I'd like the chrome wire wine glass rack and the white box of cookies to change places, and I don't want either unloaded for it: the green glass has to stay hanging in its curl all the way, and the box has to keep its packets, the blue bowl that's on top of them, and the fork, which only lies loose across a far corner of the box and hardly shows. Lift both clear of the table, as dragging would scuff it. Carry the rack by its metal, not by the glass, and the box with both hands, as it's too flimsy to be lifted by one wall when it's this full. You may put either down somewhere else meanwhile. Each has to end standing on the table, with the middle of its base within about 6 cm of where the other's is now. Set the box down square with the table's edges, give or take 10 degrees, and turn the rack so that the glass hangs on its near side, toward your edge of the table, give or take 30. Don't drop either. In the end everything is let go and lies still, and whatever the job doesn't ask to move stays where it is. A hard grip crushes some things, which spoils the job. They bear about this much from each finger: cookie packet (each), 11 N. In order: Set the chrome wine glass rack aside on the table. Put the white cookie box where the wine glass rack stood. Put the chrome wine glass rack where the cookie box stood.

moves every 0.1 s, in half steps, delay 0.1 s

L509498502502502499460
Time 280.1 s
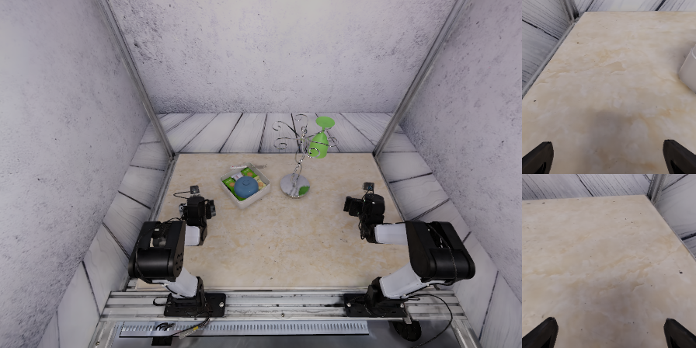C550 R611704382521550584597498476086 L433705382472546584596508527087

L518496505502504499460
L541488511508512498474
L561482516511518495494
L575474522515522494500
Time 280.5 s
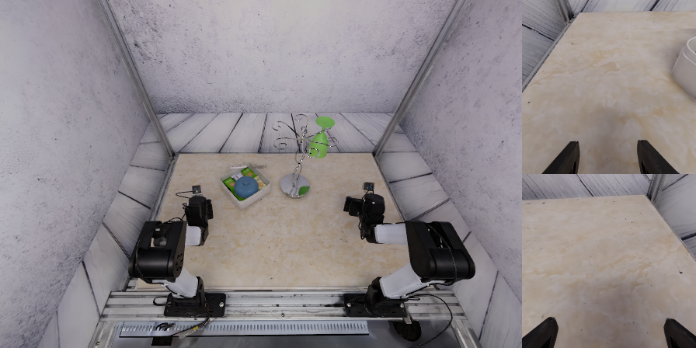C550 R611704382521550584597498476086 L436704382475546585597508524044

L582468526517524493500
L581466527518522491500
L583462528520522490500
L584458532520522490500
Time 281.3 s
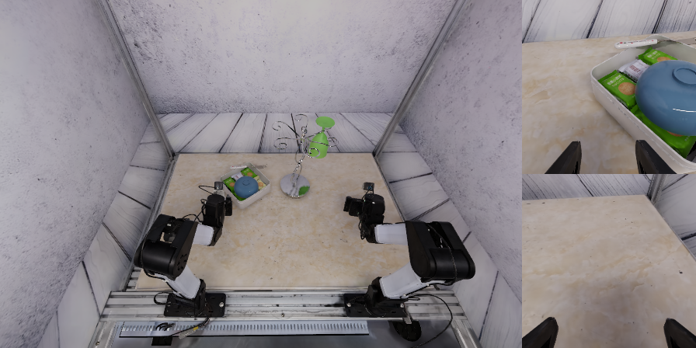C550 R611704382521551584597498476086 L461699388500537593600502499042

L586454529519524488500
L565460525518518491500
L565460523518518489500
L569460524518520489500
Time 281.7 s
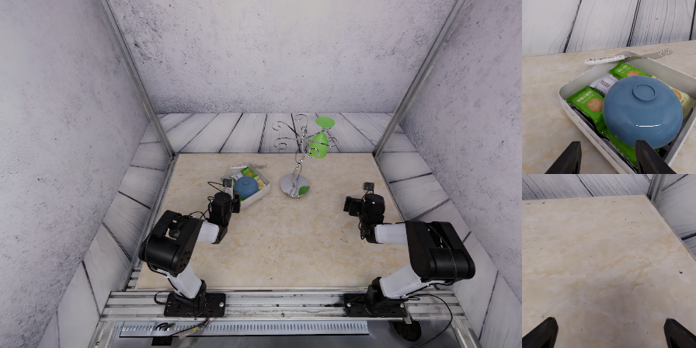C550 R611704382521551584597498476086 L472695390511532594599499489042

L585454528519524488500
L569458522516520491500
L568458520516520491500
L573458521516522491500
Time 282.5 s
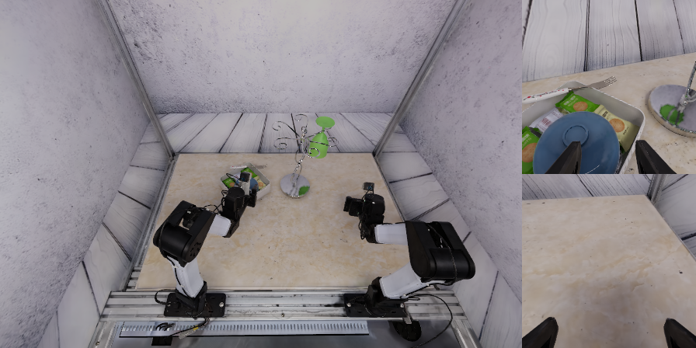C550 R611704382521551584597498476086 L494688396532521592595495468042

L590454522520526490500
L569460515517522493500
L568460514519522493500
L573460514519524493500
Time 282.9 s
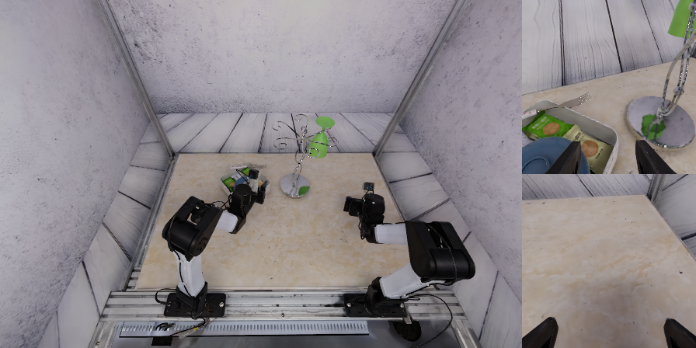C550 R611704382521551584597498476086 L505685398543514589590493458042

L589460520521528492500
L570464511517522495500
L567464510517522495500
L561466509517520495500
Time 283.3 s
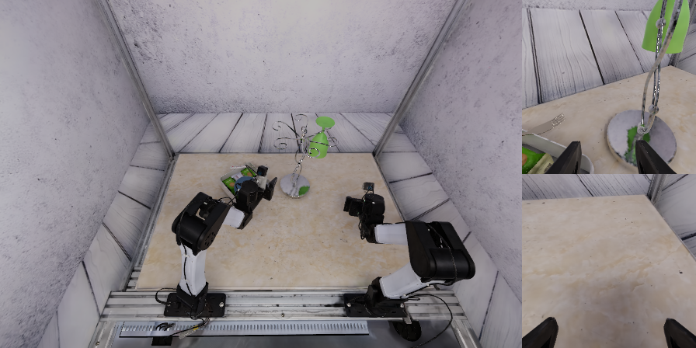C550 R611704382521551584597498476086 L516681400552508585585493448042

L566468512517520493500
L556472507515518496500
L547474503513516496500
L538474503512514497500
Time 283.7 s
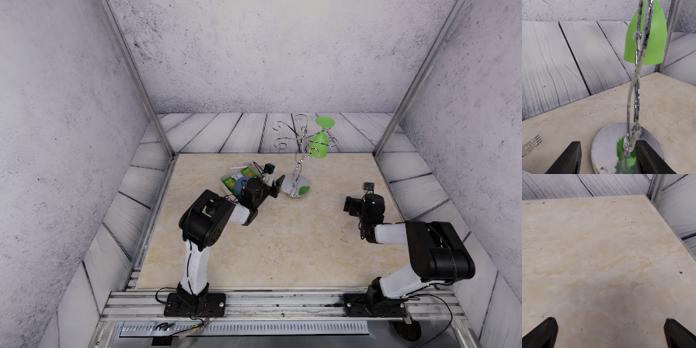C550 R611704382521551584597498476086 L524679402560503580580494441042

L535476505512512497500
L532480503512510497500
L530484502510510497500
L525486501508508498500
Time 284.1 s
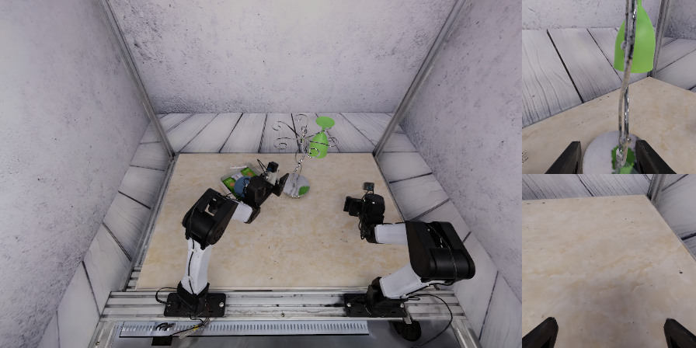C550 R611704382521551584597498476086 L528677403563500577577495437042

L523484502510508497500
L524482504510508497500
L524484504510508497500
L519486501508506498500
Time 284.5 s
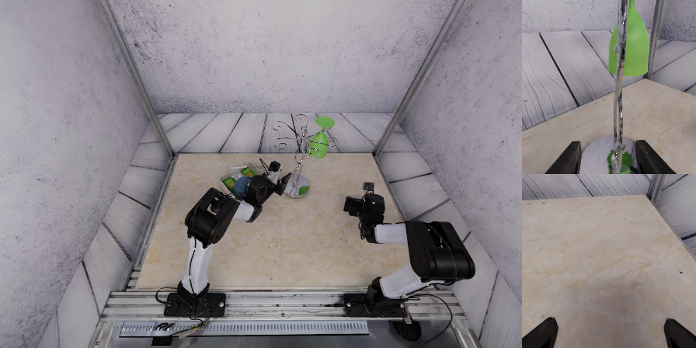C550 R611704382521551584597498476086 L531677403565498576576495435042

L514486498508504498500
L510486499506504498500
L508488500506502498500
L508488500506502498500
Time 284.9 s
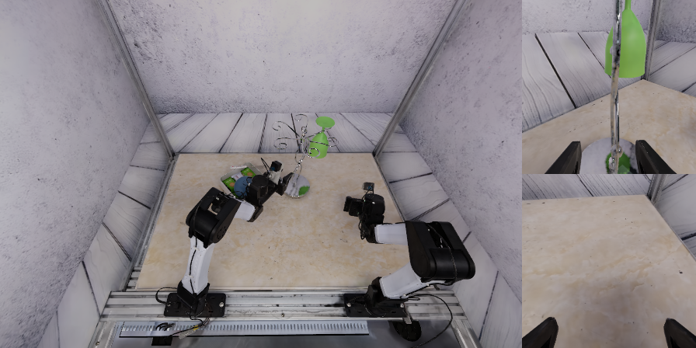C550 R611704382521551584597498476086 L532676403566498575575495434042

L506488500506502498500
L506488500506502498500
L504492501
L502498499
L502500499
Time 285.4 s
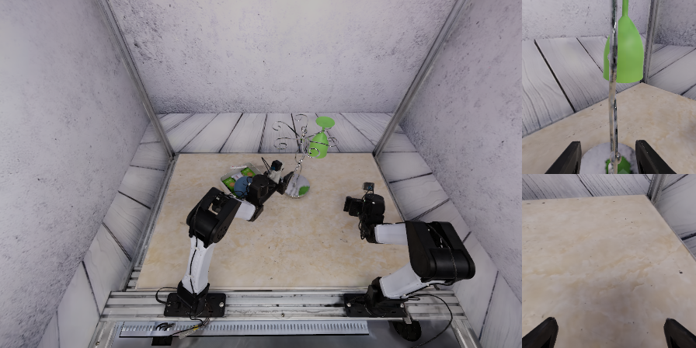C550 R611704382521551584597498476086 L533675403567495574574496433042

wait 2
L506504505
L512506511
L528512525
L540514538
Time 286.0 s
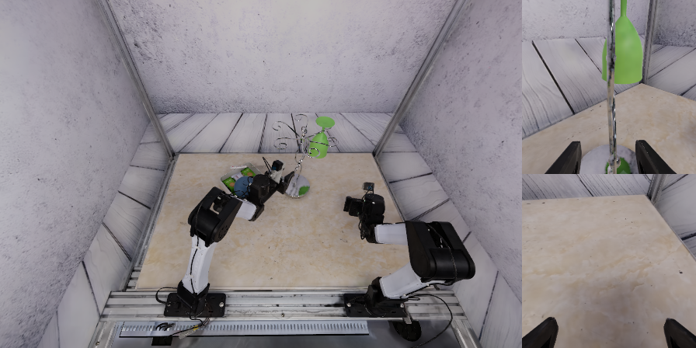C550 R611704382521551584597498476086 L534675404567494574574496432042

L544516544500498500500
L537518541
L527520536497496503500
L515520529495496504500
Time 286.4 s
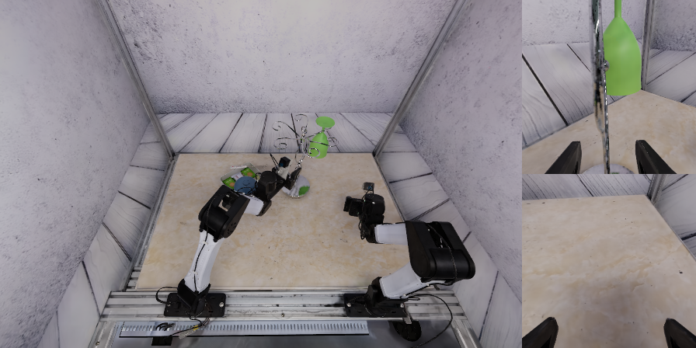C550 R611704382521551584597498476086 L542675410569491572572497431042

L512518526493496504500
L509518523493496504500
L508516521493496504500
L507518519493496504500
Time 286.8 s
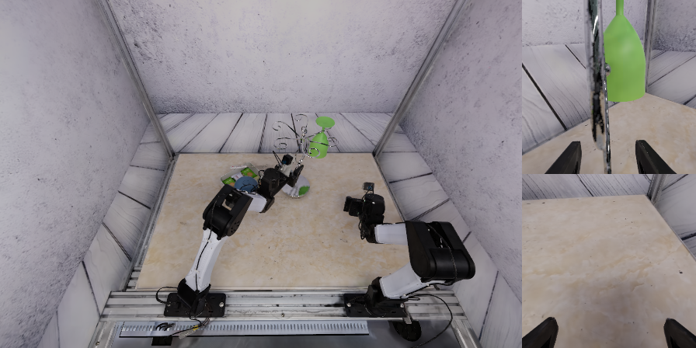C550 R611704382521551584597498476086 L545675414569490572572497431042

L507520517493496504500
L507520519493496504500
L507520519493496504500
L504520513493496504500
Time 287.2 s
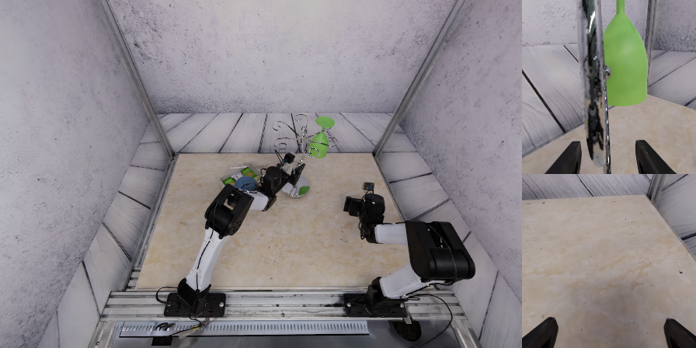C550 R611704382521551584597498476086 L547675416569491572572497431042

L499518511493494504500
L496518507493494504500
L495518506495496504500
L495516506495496504500
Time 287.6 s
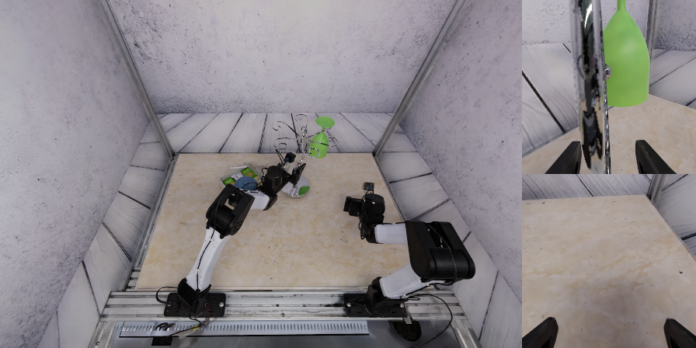C550 R611704382521551584597498476086 L547676416569491572572497431042

L495516506495496504500
L495514506494496502500
L497510505
L499506502
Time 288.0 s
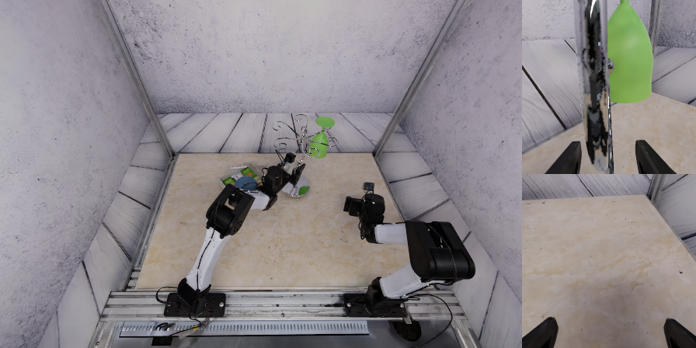C550 R611704382521551584597498476086 L547677417568493573573497432042

hold
hold
hold
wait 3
L500498500502500499460
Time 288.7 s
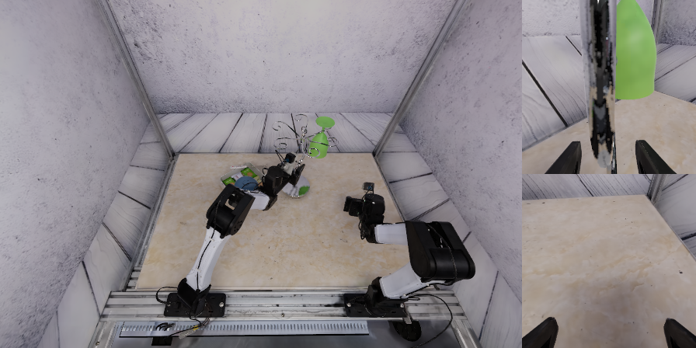C550 R611704382521551584597498476086 L547678417567494574574497433042

L500498500500500500460
L500498500500500500480
L500498500502502499490
L500498500502502499490
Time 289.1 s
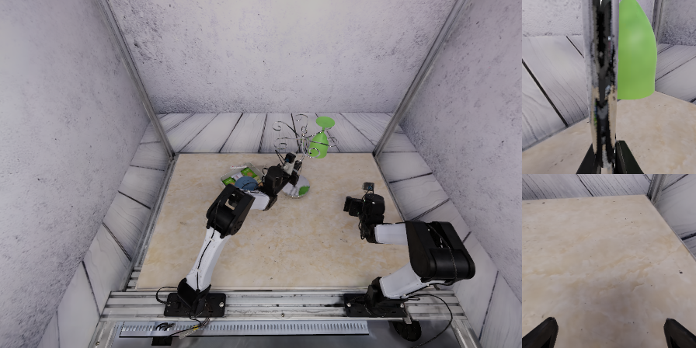C550 R611704382521551584597498476086 L547678417567494574574497433010

L500498500500500500490
L500488500
L500480500502500499490
L500456500
L500432500503500497490
L500402500505500496490
L497372497508500493490
L496340495512500492490
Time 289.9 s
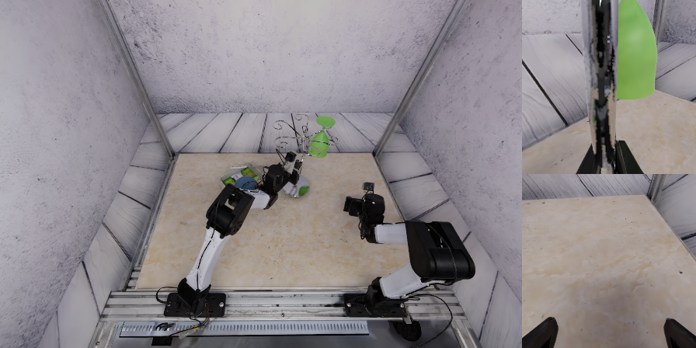C550 R611704382521551584597498476086 L547678418567497574574496433010

L496342493516500489490
L495342491521500486490
L495344489526500482490
L495342489527500480490
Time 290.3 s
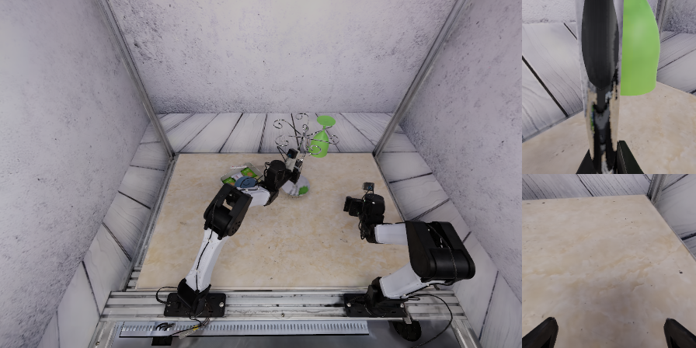C550 R611704382521551584597498476086 L547678419567505574575495434010

L495342491529502479490
L495342491529502479490
L495344491529502479490
L495346491531502478490
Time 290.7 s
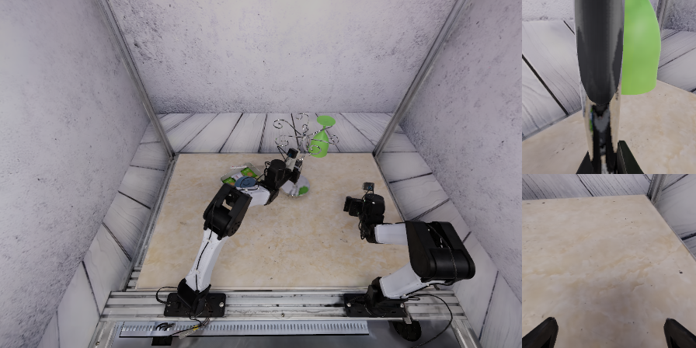C550 R611704382521551584597498476086 L547678419566507574575495434010

L495348491531502478490
L496350493533502476490
L498354494535500475490
L499322496538500472490
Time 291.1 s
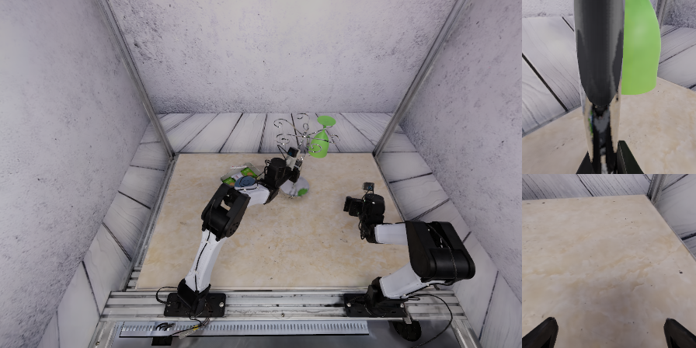C550 R611704382521551584597498476086 L547677418567510574574495433010

L499334498536500475490
L498326499535500475490
L497330497531500478490
L497350497526500482490
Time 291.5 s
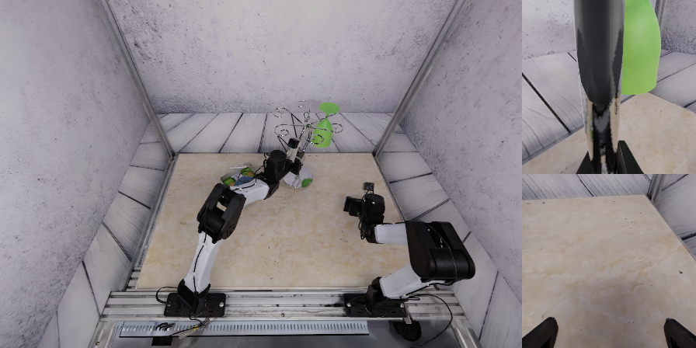C550 R611704382521551584597498476086 L547660418567501574574496433010

L497368497522500483490
L498396499519500486490
L498420499518498489490
L498442499516498489490
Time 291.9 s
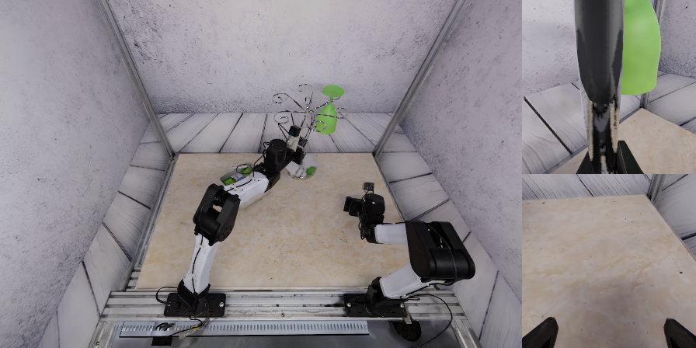C550 R611704382521551584597498476086 L548645418568495574573497432010

L498454499516498489490
L498454499516498489490
L498448499517498487490
L498442499521498486490
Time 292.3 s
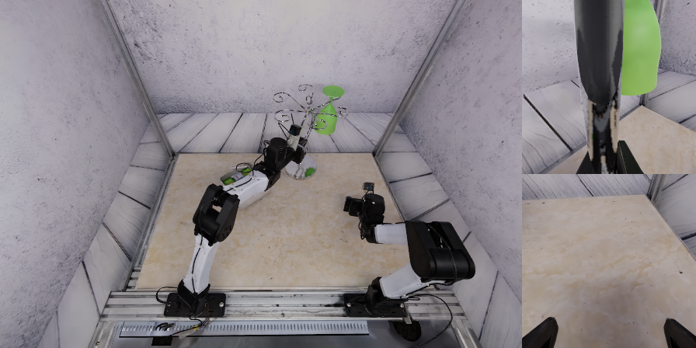C550 R611704382521551584597498476086 L548646418568498574574496432010

L498438499521498486490
L498438499523498485490
L498440499521500486490
L497442497521500486490
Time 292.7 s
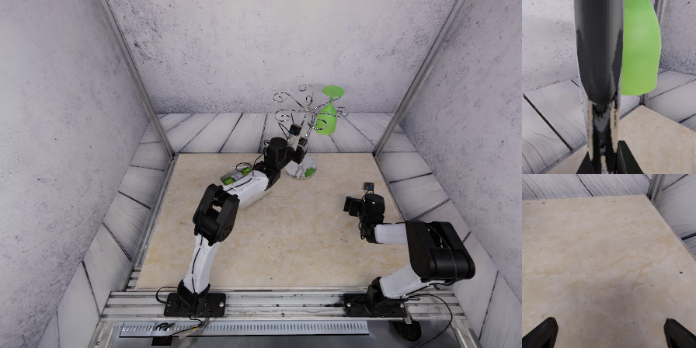C550 R611704382521551584597498476086 L548645418568498574574496432010

L497446497521500486490
L497450497519500486490
L497452497519500486490
L493446492519500486490
L490442486519500486490
L477438469519500486490
L465436452519500486490
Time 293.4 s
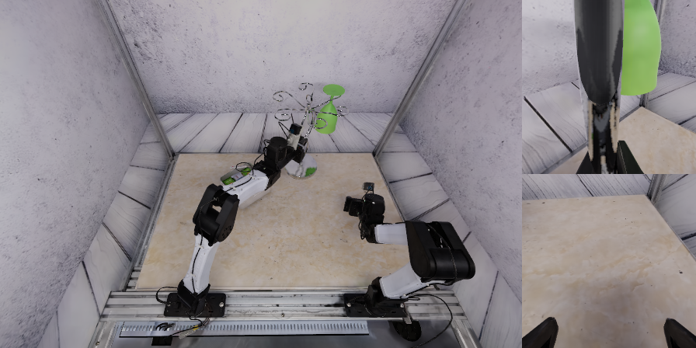C550 R611704382521551584597498476086 L547644418568497574574496432010

L449440431519498486490
L440448424519500486490
L448456436519500486490
L447468440519500488490
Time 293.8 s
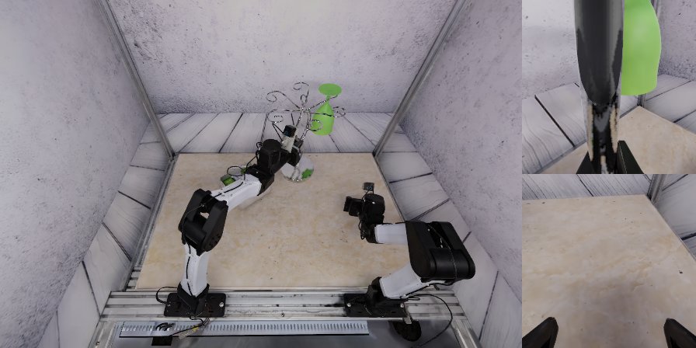C550 R611704382521551584597498476086 L540639408567497574574496433010

L449476438518500489490
L444486435516500489490
L436492435514500492490
L431492441516500491490
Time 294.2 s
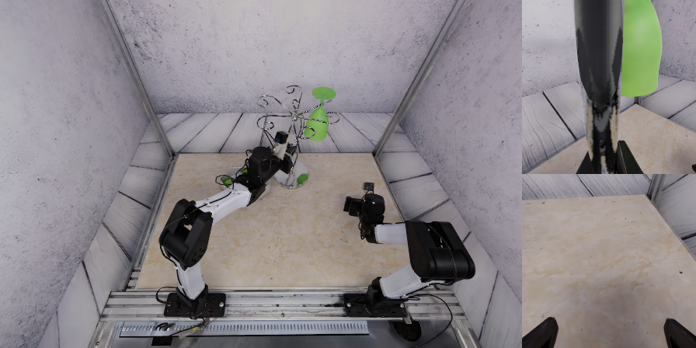C550 R611704382521551584597498476086 L533637397567496574574496433010

L428494446516500491490
L427496448516500491490
L427500450514500492490
L430504452515500494490
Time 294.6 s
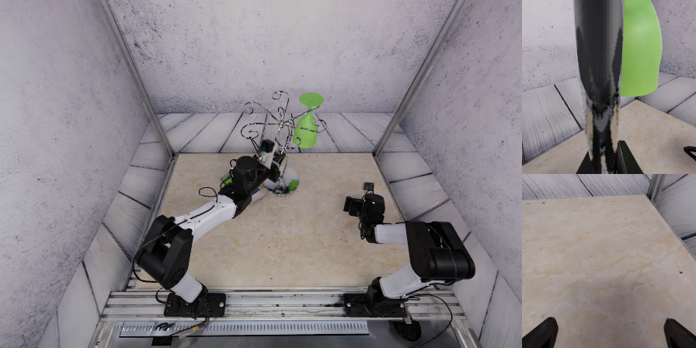C550 R611704382521551584597498476086 L521637388566495575575496434010

L431510455513502494490
L428516460512504497490
L429522464510504497490
L427528471506504498490
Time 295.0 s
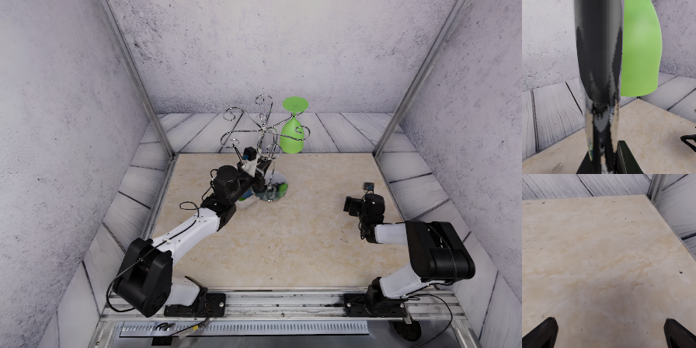C550 R611704382521551584597498476086 L508636380565492575575497434010

L426536475504504501490
L429542479
L430554487497506503490
L430564495493506504490
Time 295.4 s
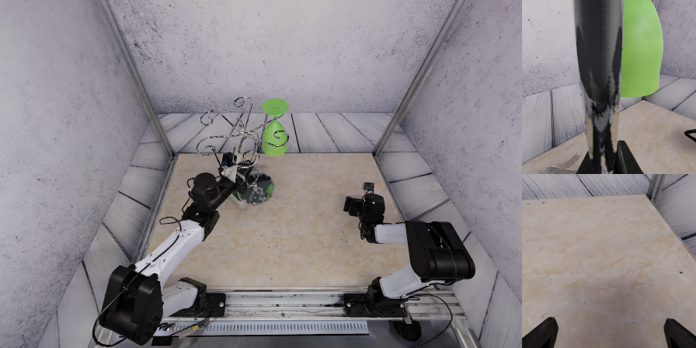C550 R611704382521551584597498476086 L494634374564488576577499436010

L432570501489506505490
L430576510485506506490
L430580516483508505490
L431584520482508503490
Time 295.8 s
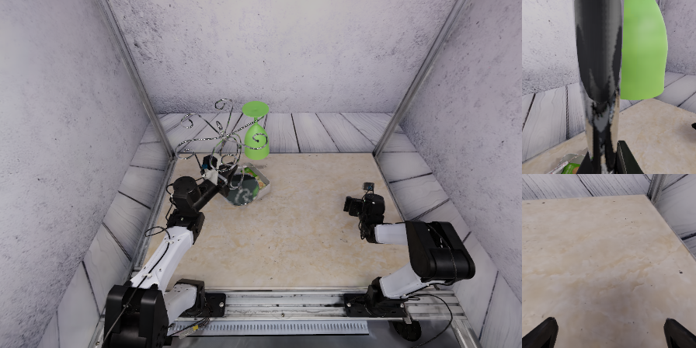C550 R611704382521551584597498476086 L480635374562489577578500437010

L431586528482510501490
L431590536479510500490
L434594544479510498490
L432588553479508498490
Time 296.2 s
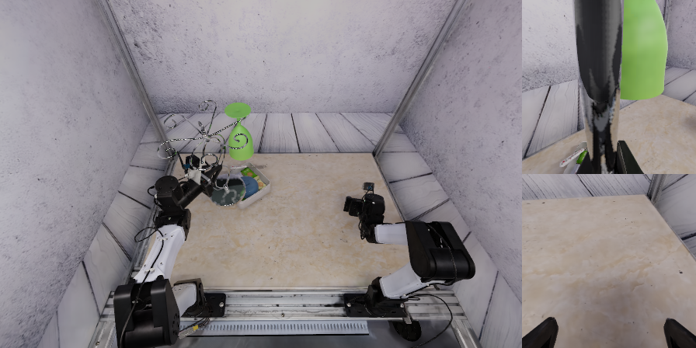C550 R611704382521551584597498476086 L467638376562492578578499437010

L431572557482508497490
L430558562486508496490
L430548566491506496490
L428552569490506495490
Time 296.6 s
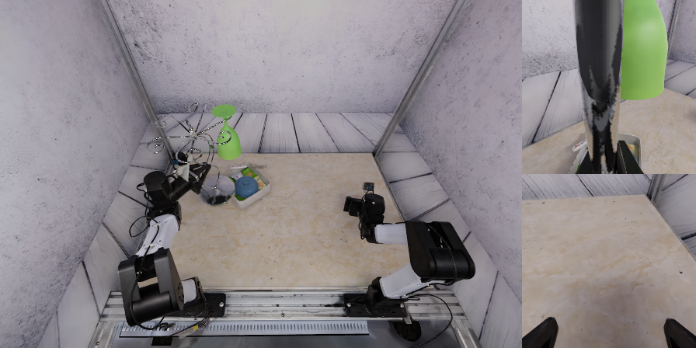C550 R611704382521551584597498476086 L455643382563495578578495437010

L431562570488506493490
L430572574483504492490
L431582578481504491490
L431586578478502490490
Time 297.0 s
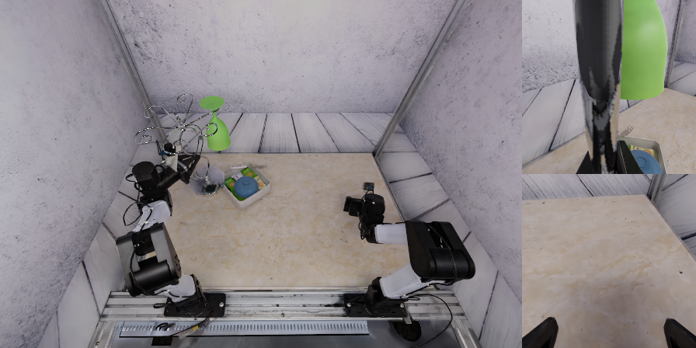C550 R611704382521551584597498476086 L445640391564493577577498436010

L432592580478502490490
L430600583478500490490
L430606583478498490490
L433616584478498488490
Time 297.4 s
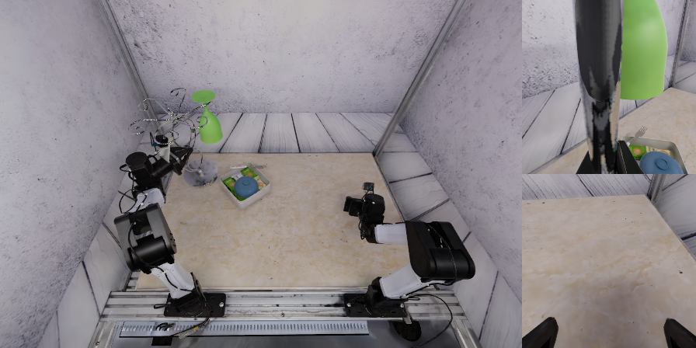C550 R611704382521551584597498476086 L436641402565492576576499435010

L435624583478498488490
L451618562476498488490
L451618560476496488490
L453630555476496488490
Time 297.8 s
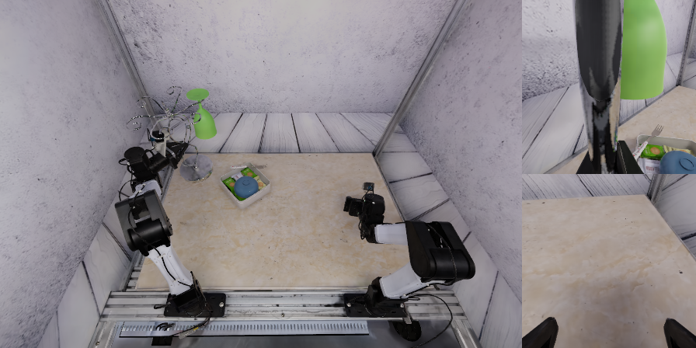C550 R611704382521551584597498476086 L429645412565492576576500435010

L449646567478496488490
L455644553475494486490
L464634533473494487490
L467632530473494487490
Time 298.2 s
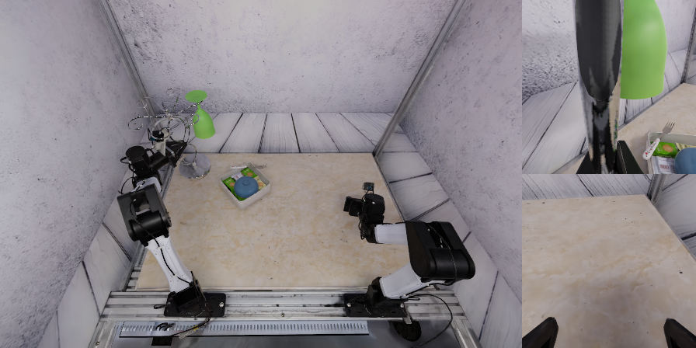C550 R611704382521551584597498476086 L425651419565492575575501434010

L472644527478496488490
L474642524478496488490
L476660519475494486490
L481644512473494485490
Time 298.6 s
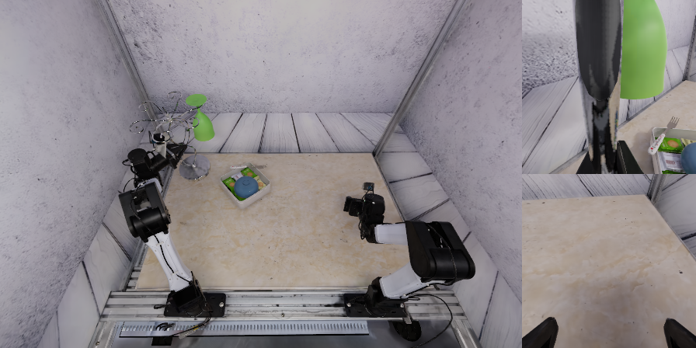C550 R611704382521551584597498476086 L424656421566492575575501434010

L481642507475494486490
L483634505475494486490
L485644504475494486490
L484642503473494485490
